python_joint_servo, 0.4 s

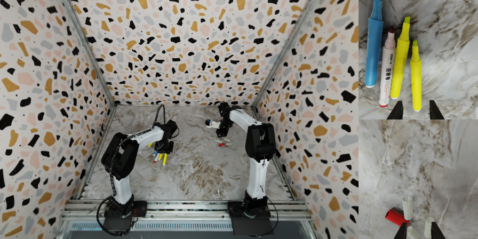R joints 10 123 98 -61 -2 -54, 421 -226 65, 7 4 -100, 90 -44 5, 27. L joints -32 106 73 -54 -1 -25, 292 127 60, 5 -1 -100, -11 -99 0, 30. Camera -133 53 875, 64 -1 -77, 0 -100 1
right.servo_j([0.167, 2.146, 1.706, -1.059, -0.028, -0.946])
right.gripper.move(0.027)
left.servo_j([-0.555, 1.858, 1.267, -0.939, -0.023, -0.440])
left.gripper.move(0.030)

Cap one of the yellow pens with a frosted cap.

right.servo_j([0.169, 2.159, 1.728, -1.144, 0.001, -0.974])
left.servo_j([-0.559, 1.866, 1.290, -1.003, -0.014, -0.444])
left.gripper.move(0.029)
